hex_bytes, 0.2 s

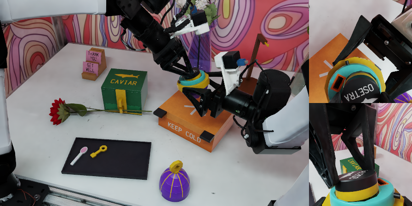R 106 378 534, -76 -2 64, 64 1 77, 80. L 80 341 539, 70 70 -10, 6 -21 -98, 41. Camera 566, 0 64 77, 100 0 0

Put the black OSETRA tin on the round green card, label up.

8007F98058008008009198087F97FE800800800FFF
